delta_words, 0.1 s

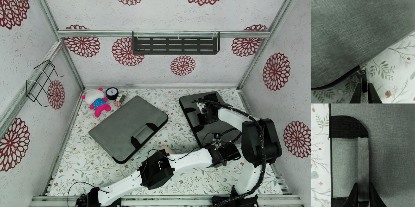R 275 816 548, -10 92 39, 97 -1 25, 17. L 320 850 350, 32 83 45, 94 -22 -28, 11. Camera 873, 0 77 64, 100 0 0

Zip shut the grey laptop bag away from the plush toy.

R down 1 near 2 tipaway 0 open 21 L right 6 up 2 tipnear 2 tipright 3 open 13
